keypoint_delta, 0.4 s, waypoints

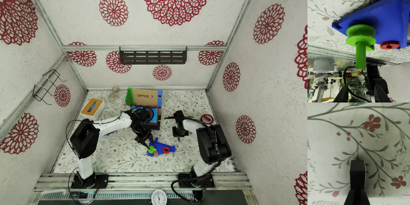R 175 864 417, 0 99 16, 100 -1 3, 6. L -24 770 304, 52 72 -46, 71 -7 70, 33. Camera 879, 0 77 64, 100 0 0

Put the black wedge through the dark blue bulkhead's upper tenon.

R500498501504501501493501501 L499500500505498503498499497
